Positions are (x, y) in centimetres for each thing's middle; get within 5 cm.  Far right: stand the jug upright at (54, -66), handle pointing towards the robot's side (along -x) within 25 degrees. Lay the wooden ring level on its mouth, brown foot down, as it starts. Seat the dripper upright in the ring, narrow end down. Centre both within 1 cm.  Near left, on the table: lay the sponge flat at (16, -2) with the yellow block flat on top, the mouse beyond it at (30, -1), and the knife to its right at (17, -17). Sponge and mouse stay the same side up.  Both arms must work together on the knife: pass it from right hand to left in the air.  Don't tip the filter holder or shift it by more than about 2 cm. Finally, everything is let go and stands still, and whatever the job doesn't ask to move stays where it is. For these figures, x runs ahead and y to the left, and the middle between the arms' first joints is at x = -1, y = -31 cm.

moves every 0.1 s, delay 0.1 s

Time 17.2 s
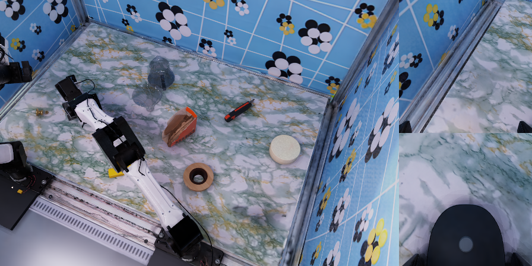C558 R393752436474577558591500541075 L347706442490565575599504511093

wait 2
R502482496500500501500
R503466493
R510457494501501501500
R517448495
R529437510505505504500
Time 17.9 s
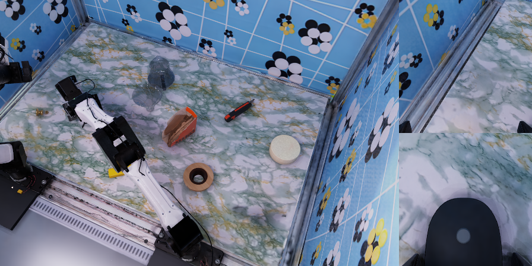C558 R394751434476579556591499541075 L347706442490565575599504511093

R537427525508507506500
R530433527509506507500
R537430532511508507500
R540428531511508507500
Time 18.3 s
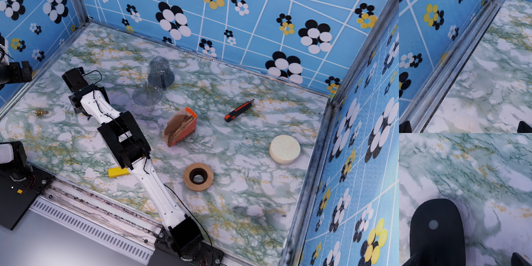C558 R405742440479578559594499535075 L347706442490565575599504511093

R529434522510505506506
R527436519511504506506
R529439518511505506500
R534441519511505506500
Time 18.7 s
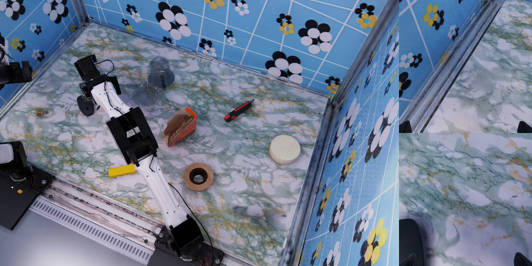C558 R414735445481576562595499530081 L347706442490565575599504511093

R526445518511504507500
R529445519512505507500
R532447518512505506500
R537447518511506506500
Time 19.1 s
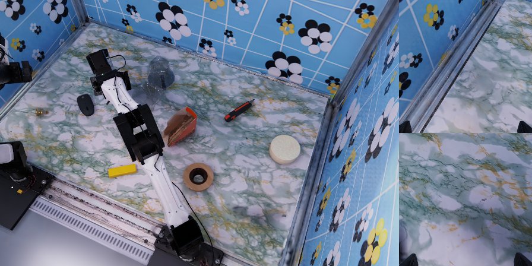C558 R424732449484575564597499525081 L347706442490565575599504511093

R542445518511506505506
R545444517511507505506
R545445514510506504500
R530449511510504504500
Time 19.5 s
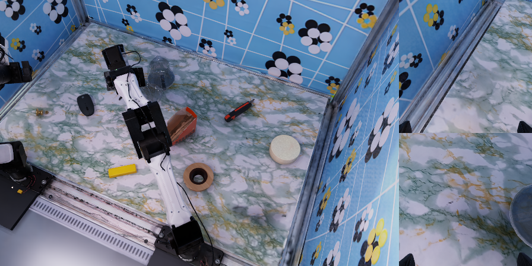C558 R438729452489575565598499518086 L347706442490565575599504511093

R529455508509504504500
R533463505507504503500
R541466505506505502500
R532462506508504503500
